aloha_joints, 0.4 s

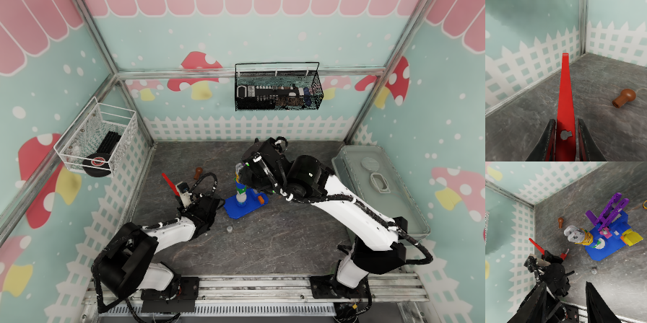R joints 60 98 121 -72 18 69, 251 28 360, 59 39 -70, -8 -84 -53, 41. L joints -33 81 29 6 -71 -39, 312 297 128, 69 68 -24, 68 -72 -8, 21. Camera -115 47 883, 63 -1 -78, -1 -100 0
[-0.569, 1.420, 0.512, 0.109, -1.236, -0.674, 0.22, 1.049, 1.706, 2.118, -1.256, 0.321, 1.200, 0.44]

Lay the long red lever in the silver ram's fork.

[-0.701, 1.300, 0.378, 0.695, -1.316, -0.120, 0.07, 1.053, 1.701, 2.114, -1.240, 0.321, 1.192, 0.43]
